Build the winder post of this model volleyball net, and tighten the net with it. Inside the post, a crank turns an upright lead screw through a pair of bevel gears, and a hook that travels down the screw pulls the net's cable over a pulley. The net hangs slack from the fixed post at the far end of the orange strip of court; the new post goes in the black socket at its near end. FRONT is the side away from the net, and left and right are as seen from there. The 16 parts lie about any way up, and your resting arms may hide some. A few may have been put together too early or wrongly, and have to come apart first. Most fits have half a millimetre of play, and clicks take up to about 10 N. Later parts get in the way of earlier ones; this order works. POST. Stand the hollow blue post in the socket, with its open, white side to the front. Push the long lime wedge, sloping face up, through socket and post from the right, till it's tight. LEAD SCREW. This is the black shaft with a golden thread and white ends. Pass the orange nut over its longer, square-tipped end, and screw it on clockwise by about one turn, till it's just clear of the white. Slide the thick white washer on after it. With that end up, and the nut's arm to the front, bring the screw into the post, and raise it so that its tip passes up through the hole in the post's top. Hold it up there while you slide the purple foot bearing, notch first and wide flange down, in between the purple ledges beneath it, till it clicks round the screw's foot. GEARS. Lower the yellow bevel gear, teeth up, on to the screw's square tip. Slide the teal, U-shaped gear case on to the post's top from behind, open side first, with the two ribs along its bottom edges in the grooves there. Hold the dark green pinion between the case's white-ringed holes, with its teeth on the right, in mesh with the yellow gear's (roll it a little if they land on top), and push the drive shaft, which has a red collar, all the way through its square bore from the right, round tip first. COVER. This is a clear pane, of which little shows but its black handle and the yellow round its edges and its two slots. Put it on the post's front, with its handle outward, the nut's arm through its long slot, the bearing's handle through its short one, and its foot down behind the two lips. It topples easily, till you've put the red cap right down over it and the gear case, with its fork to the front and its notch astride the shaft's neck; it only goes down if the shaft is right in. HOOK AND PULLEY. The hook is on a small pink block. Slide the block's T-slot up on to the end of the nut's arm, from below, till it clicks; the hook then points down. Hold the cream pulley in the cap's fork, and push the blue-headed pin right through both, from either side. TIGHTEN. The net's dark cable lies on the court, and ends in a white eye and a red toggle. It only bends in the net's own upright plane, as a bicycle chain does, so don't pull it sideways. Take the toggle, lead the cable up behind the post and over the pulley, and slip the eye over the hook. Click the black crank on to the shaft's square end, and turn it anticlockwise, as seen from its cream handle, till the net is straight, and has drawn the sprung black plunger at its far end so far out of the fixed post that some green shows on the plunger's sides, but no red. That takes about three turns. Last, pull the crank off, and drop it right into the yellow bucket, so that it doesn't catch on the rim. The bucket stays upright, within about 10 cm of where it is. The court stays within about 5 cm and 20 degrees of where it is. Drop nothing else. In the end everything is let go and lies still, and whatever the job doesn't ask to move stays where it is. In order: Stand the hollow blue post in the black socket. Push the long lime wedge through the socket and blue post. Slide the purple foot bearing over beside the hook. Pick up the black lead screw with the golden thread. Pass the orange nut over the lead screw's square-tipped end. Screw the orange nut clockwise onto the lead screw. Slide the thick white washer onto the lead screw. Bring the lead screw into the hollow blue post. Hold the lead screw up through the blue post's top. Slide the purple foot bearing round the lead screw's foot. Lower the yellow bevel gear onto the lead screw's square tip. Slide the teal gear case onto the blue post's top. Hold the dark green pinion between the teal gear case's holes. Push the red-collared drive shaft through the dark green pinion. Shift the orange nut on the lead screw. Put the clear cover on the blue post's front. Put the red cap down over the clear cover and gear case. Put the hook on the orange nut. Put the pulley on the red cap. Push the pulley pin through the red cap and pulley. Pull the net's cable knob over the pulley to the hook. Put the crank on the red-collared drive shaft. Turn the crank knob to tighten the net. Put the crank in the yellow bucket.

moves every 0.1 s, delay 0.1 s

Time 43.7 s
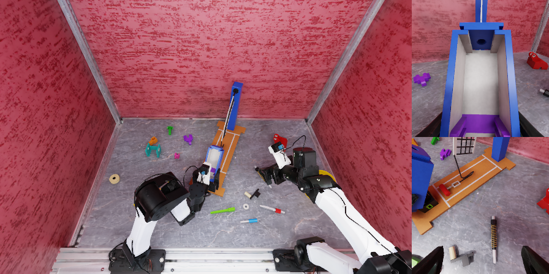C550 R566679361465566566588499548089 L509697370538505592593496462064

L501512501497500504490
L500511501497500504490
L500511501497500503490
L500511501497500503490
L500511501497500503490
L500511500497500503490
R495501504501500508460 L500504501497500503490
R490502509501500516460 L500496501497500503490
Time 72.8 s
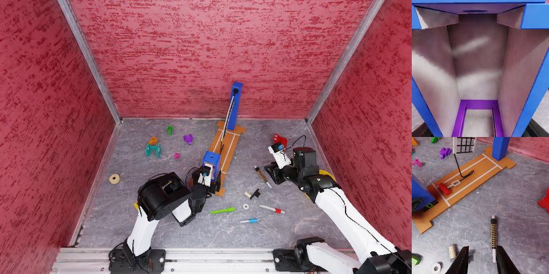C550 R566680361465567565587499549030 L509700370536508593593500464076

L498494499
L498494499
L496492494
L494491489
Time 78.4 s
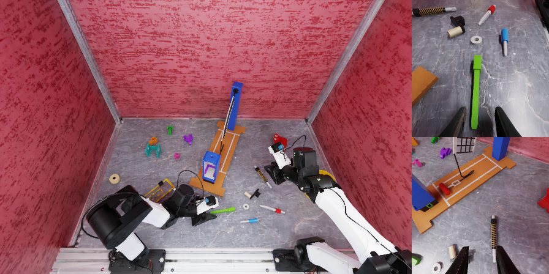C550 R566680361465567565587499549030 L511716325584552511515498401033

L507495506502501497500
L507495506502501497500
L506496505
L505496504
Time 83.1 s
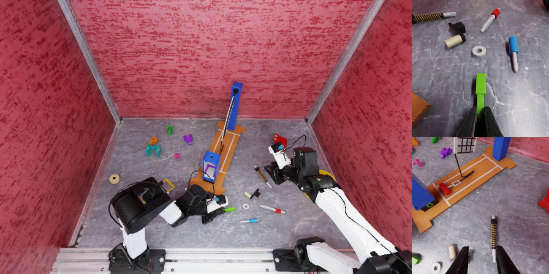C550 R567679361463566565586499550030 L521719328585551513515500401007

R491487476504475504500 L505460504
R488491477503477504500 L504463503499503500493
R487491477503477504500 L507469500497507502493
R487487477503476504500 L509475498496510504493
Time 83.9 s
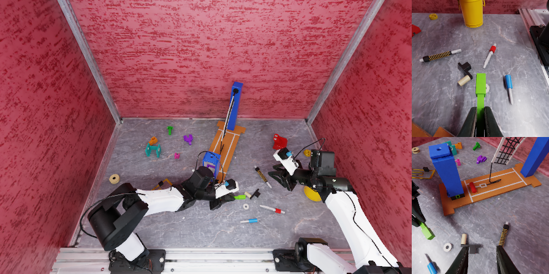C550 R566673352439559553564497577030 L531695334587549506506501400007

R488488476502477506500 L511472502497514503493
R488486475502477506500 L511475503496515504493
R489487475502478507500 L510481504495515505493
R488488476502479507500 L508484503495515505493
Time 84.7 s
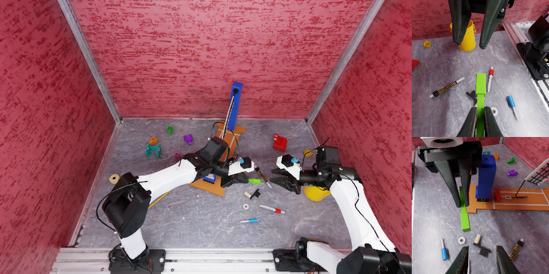C550 R562668342421553531532492594030 L542674342586549488484503401007

R492491487499491506500 L499498497496508502493
R491493491498494506500 L497500496496507502493
R489496493497496505500 L498501496496506502493
R488498495497497505500 L499498499496506501493
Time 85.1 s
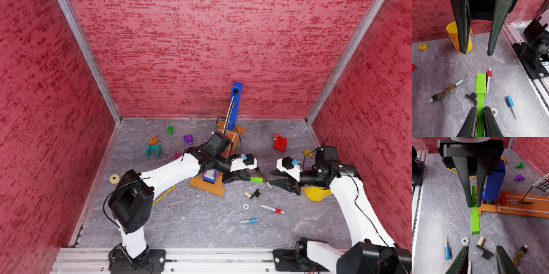C550 R561668341419552528527491596030 L543672343585550483480502402007

R487499496497498505500 L500497500497505501493
R487501496496498505500 L499497500497505501493
R489501496496499505500 L499498499497505501493
R492500496496499504500 L498501498496504500493
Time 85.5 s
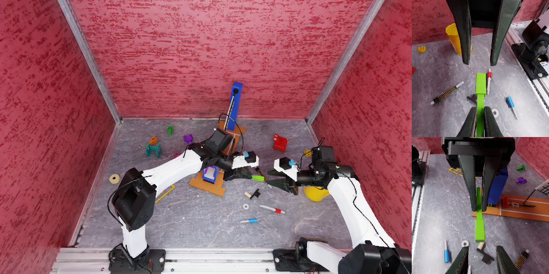C550 R558668341418551526525490596030 L544670344584551482477502403007

R494499496496500504500 L497503497496504500493
R495499495496500504500 L496504497496503501493
R496499494496499504500 L496504497496503501493
R496500494495499503500 L496504498497503500493
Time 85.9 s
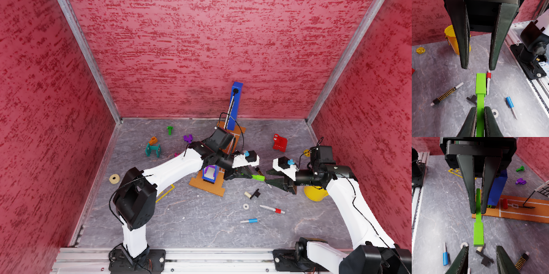C550 R558668342418550527526490596030 L544670344584551481477501403007

R496500494495499503500 L497503498497503500493
R496500494495499503500 L497502499497502500493
R497500494496499503500 L499501498
R498500496497499503500 L499500498
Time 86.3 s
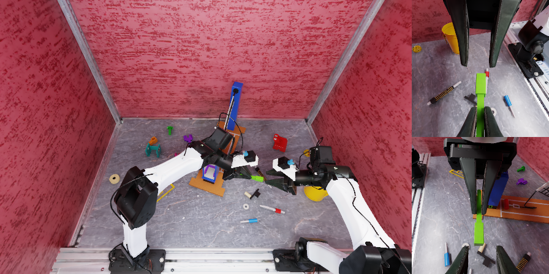C550 R557668341417549526525492596030 L543671343583551478475499403007

R498500497498499502500
hold
hold
hold
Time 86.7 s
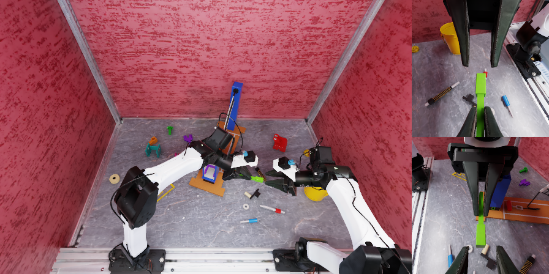C550 R557668340416548524525494597030 L543671343583550477474498403007

hold
hold
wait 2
R498503501499501499500
R496506501497501498500
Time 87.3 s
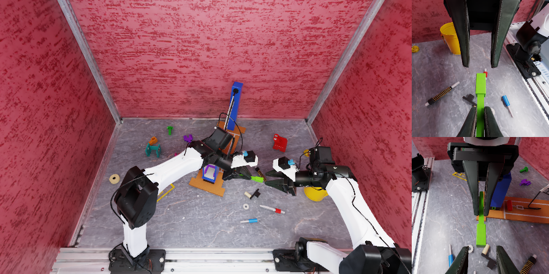C550 R557668340416548524525495597030 L543671343583550477474498403007

R494507502497501498500
R495507504498502497500
R496507507499503497500
R496507508500503497500
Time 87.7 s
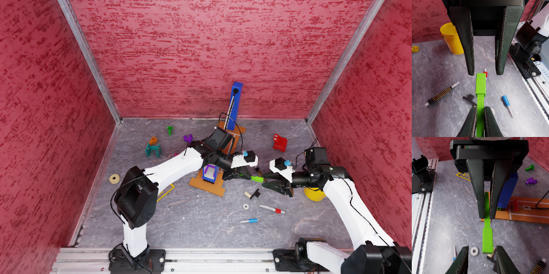C550 R554670339415549520523500597030 L543671343583550477474498403007

R498504508502503497500
R498504509503503497500
R497503509503503497500
R498502508503503497500
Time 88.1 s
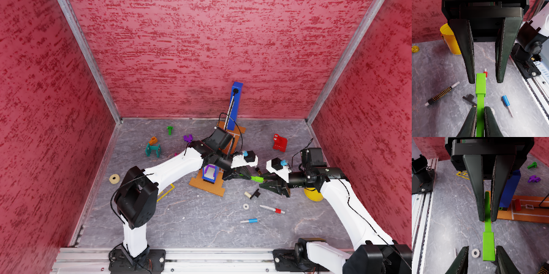C550 R552672339415549519523502597030 L543671343583550477474498403007

R500500508504503497500
R502499507504503498500
R503499506504503498500
R503498505504503498500
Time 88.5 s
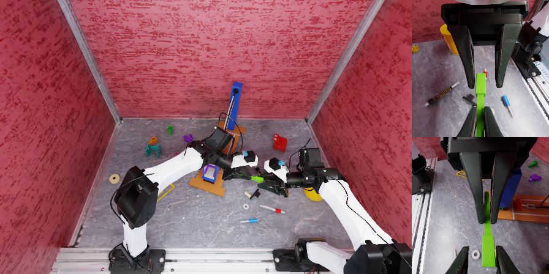C550 R551673340415550519524503597030 L543671343583550477474498403007

R503497505504502497500
R502497505504502498500
R502499504502501498500
R501498503
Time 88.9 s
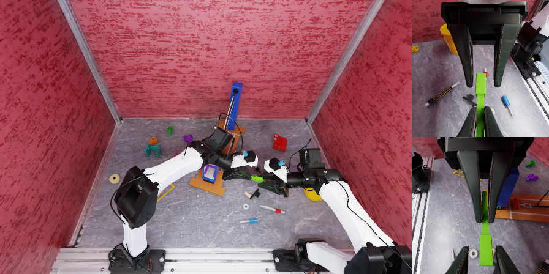C550 R551673341417551522526500597030 L543671343583550477474498403007

R500498502
R500498501
R500497501
R499497501
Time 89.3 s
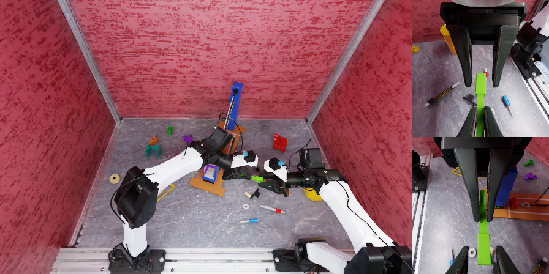C550 R552673341417551523526500597030 L543671343583550477474498403007

R499497501
hold
hold
hold
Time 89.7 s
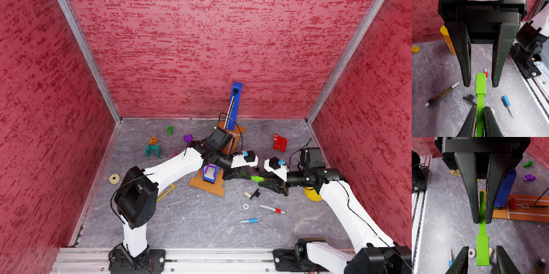C550 R552672341417551523526499597030 L543671343583550477474498403007

R500501499500500500470
R500501499500500500470
R500501499500500500488
R500501499500500501489
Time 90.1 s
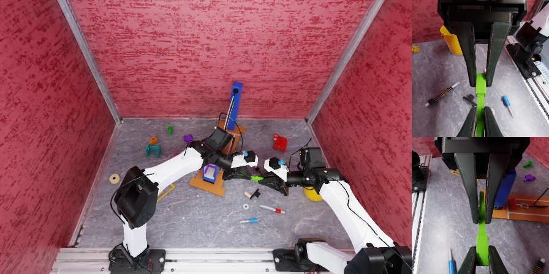C550 R552672341417551523526498597012 L543671343583550477474499403007

R500501499500500501489
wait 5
L500500500500500500514
L500499500500500500512
L500499500500500500510
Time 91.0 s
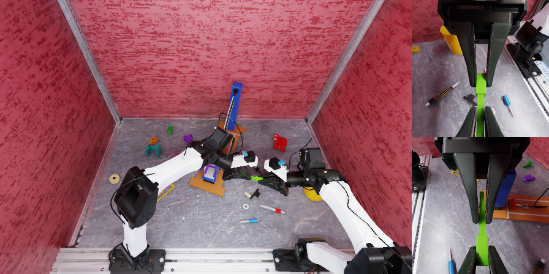C550 R552672341417551523526498597012 L543671343583550477474499403013

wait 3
L495496501
L490493502
L490493502
L489490500
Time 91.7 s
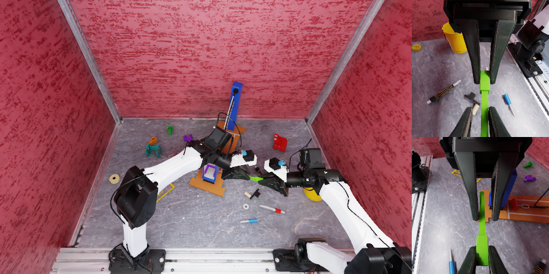C550 R551672341417550523526498597012 L541671345583551478476497403018

L489487499
L489485499502502498500
L490483498502502498500
L491483498502503497500
